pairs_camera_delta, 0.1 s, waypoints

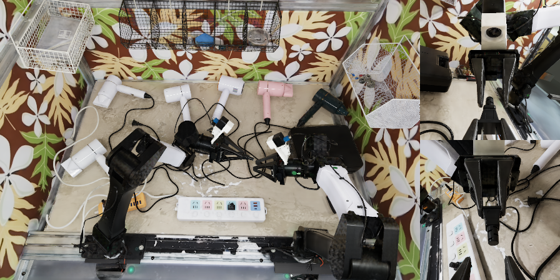R 157 85 817, -90 0 44, 39 -46 80, 35. L 98 47 829, 93 28 -24, -36 49 -79, 24. Camera 898, -1 -52 -86

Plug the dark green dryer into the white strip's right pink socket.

R: position x=+1 y=-16 z=-7 rotation rx=+6.4 ry=-6.6 rz=+8.0 grip=+1 | L: position x=+0 y=+0 z=-1 rotation rx=+0.4 ry=+0.5 rz=+0.0 grip=-24
